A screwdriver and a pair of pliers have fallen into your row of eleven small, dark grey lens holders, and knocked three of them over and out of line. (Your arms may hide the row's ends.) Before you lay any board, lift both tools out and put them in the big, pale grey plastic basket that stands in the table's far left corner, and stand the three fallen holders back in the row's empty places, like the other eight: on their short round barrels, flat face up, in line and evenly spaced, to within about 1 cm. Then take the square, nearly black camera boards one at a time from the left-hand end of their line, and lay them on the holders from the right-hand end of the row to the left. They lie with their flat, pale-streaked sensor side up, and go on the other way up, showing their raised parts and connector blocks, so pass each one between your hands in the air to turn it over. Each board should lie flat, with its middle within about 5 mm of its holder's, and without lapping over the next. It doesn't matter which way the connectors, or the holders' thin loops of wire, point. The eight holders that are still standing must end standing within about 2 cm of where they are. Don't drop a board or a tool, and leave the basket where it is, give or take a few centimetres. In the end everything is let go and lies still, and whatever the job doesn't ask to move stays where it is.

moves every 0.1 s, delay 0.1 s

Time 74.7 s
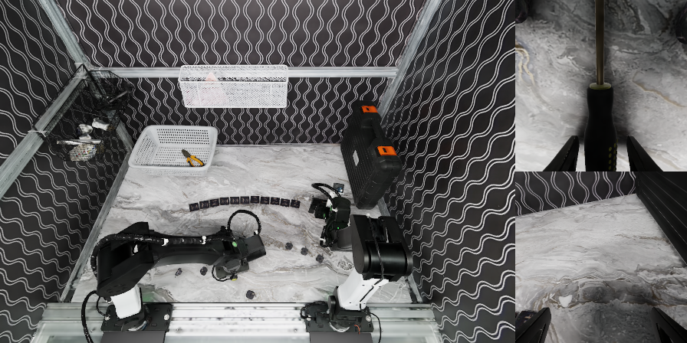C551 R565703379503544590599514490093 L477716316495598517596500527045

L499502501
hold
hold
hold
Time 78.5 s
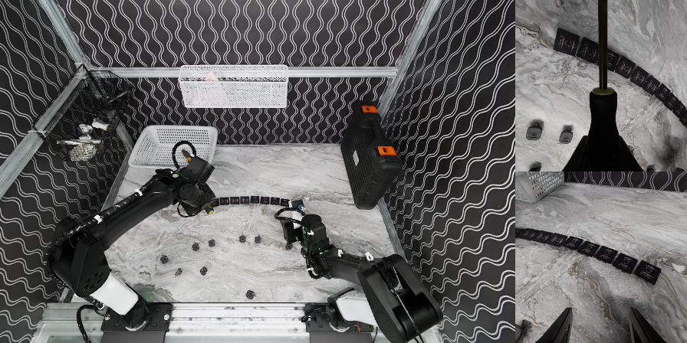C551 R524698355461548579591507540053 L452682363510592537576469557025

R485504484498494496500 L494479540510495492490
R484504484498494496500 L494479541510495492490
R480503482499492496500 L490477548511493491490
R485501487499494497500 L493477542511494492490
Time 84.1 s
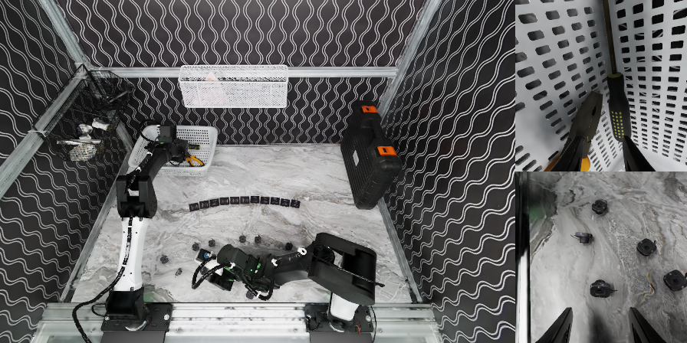C551 R459705312426564520526500597052 L413708449507572570524431569037

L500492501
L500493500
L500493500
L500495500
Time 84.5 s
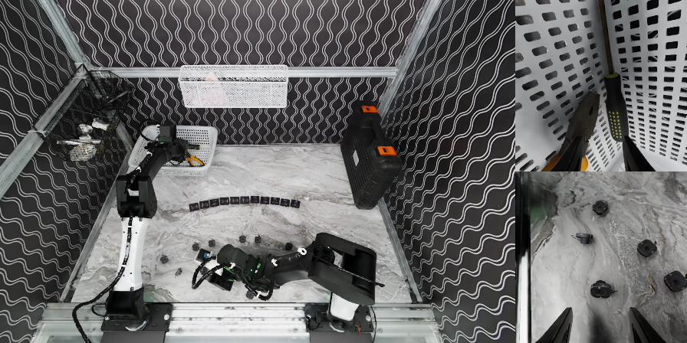C551 R459705312426564520526500597052 L413707450507571570524430568037

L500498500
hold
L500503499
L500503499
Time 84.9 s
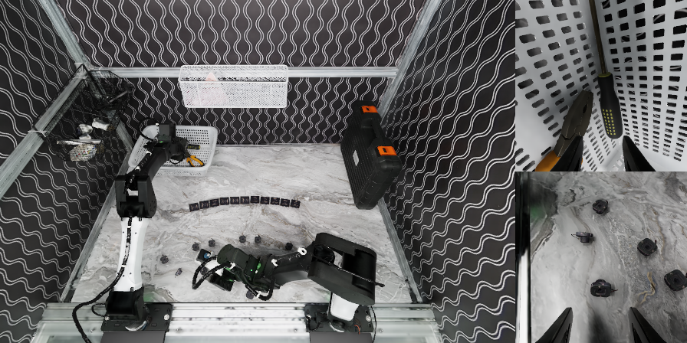C551 R459705312426564520526500597052 L413706450507570571524430567037

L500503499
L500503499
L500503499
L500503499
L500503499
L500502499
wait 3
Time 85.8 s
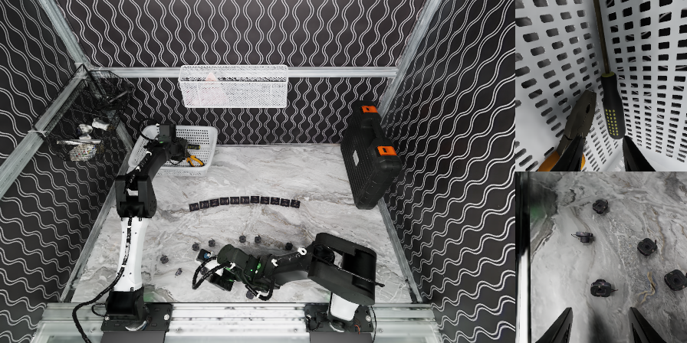C551 R459705312426564520526500597052 L413707449507571570524430568037

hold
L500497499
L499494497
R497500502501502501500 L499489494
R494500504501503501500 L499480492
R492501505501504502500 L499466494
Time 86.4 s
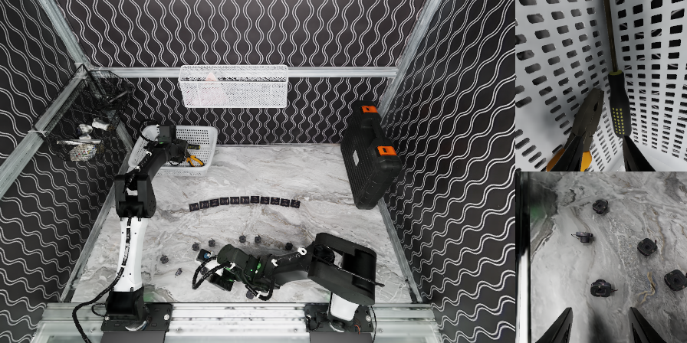C551 R459706312426564520526500597052 L413707447507573569524432570037

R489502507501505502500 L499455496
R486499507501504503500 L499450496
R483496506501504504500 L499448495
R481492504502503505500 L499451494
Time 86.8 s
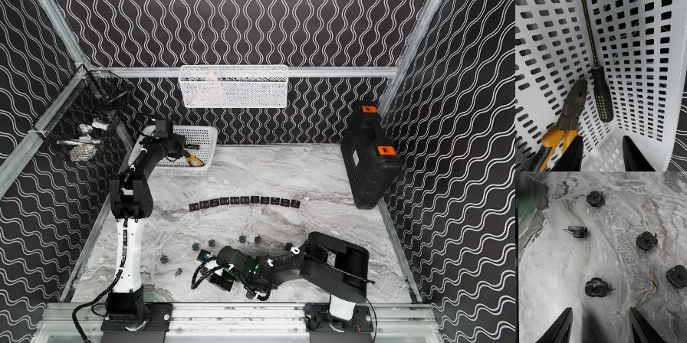C551 R459710314428566522529500596052 L413694446507570571523430568037

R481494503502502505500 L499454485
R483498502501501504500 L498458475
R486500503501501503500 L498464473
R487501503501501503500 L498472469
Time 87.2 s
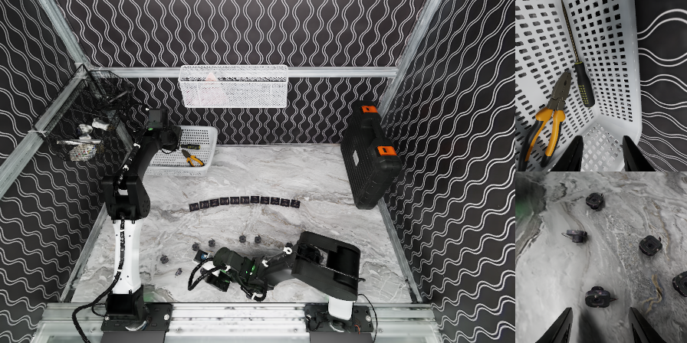C551 R456712314428565523529500596052 L413680441507570571523429567037

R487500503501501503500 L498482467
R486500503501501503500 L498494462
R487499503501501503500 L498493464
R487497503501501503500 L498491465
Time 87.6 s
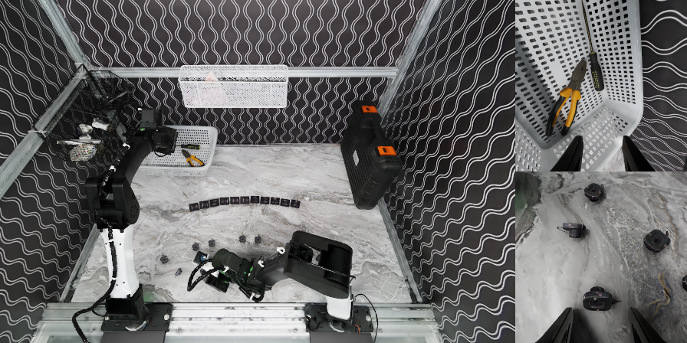C551 R455715314428566522529500596052 L413677428507573568523433570037

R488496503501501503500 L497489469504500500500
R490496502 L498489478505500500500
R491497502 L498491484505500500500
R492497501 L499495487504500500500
